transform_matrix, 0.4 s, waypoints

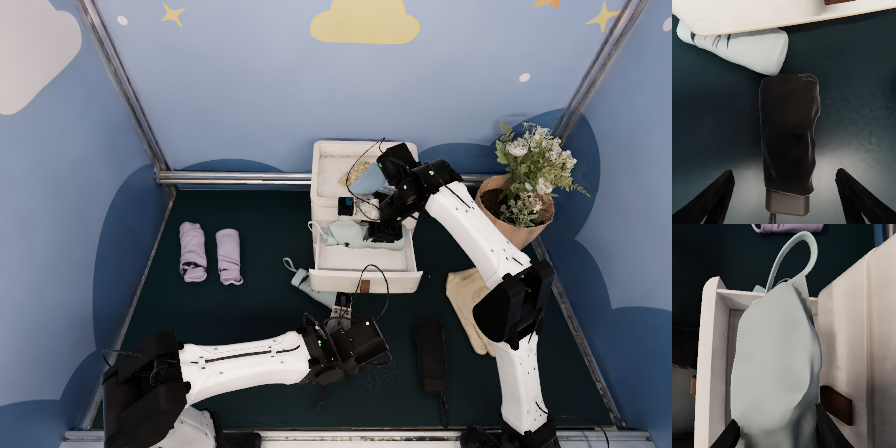R 412 -17 223, 17 46 -87, 98 -1 19, 45. L 192 47 102, 51 -9 -85, -18 -98 -1, 79. Camera -116 64 885, 64 -1 -77, 0 -100 1
right matrix: -0.082 0.982 0.172 0.412 0.888 -0.006 0.459 -0.017 0.452 0.190 -0.872 0.223; gripper: 0.045
left matrix: 0.838 -0.182 0.515 0.192 -0.159 -0.983 -0.090 0.047 0.523 -0.006 -0.853 0.102; gripper: 0.079

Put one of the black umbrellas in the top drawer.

right matrix: -0.082 0.981 0.178 0.411 0.890 -0.009 0.455 -0.019 0.448 0.195 -0.872 0.175; gripper: 0.000
left matrix: 0.837 -0.186 0.514 0.207 -0.162 -0.983 -0.091 0.037 0.522 -0.008 -0.853 0.057; gripper: 0.080
